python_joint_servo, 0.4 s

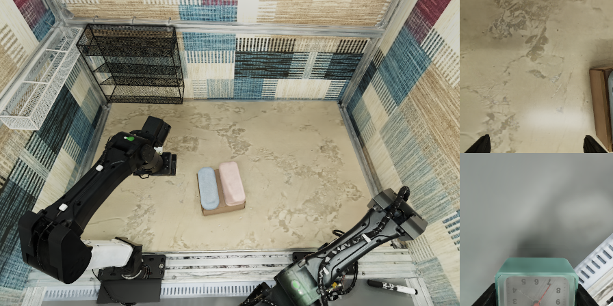R joints 120 77 50 -48 -3 -11, -143 -74 95, -19 20 -96, 75 66 -1, 61. L joints -23 73 66 -64 -9 -21, 261 224 177, 34 1 -94, 0 -100 -1, 74. Camera -163 27 882, 57 -3 -82, -2 -100 3
right.servo_j([2.096, 1.347, 0.879, -0.837, -0.053, -0.192])
right.gripper.move(0.061)
left.servo_j([-0.406, 1.269, 1.150, -1.120, -0.153, -0.372])
left.gripper.move(0.074)

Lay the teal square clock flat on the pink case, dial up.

right.servo_j([1.813, 1.357, 1.072, -0.991, 0.057, 0.121])
right.gripper.move(0.050)
left.gripper.move(0.075)
